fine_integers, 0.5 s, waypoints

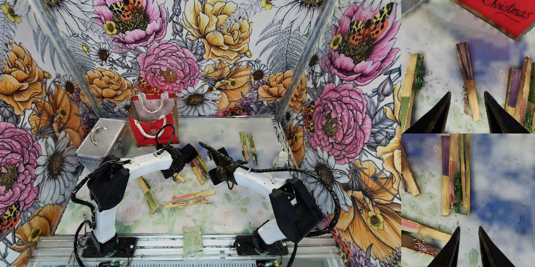R 288 -136 69, 40 21 -89, 46 -89 0, 32. L 332 91 72, 43 31 -85, 63 -78 3, 57. Camera -134 -59 878, 65 -1 -76, -1 -100 0
28835,-13631,6933,-28684,-6982,-6810,3168,33154,9122,7226,-27094,-9714,-7957,5727

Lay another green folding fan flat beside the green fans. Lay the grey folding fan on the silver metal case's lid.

28828,-13635,6913,-28679,-6959,-6804,3278,33796,8830,6609,-25326,-11689,-7528,5756
